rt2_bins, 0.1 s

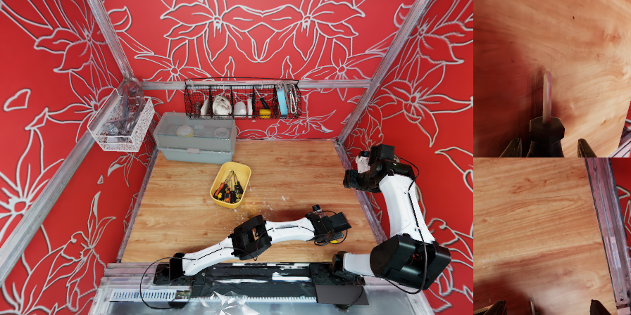R 292 -394 214, 40 -10 -91, -24 -97 0, 60. L 156 -329 26, 19 -57 -80, 10 -80 59, 43. Camera -124 78 890, 64 1 -77, 0 -100 -1

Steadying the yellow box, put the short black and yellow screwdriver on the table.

0 128 128 128 128 128 128 91 128 130 131 128 128 127 136
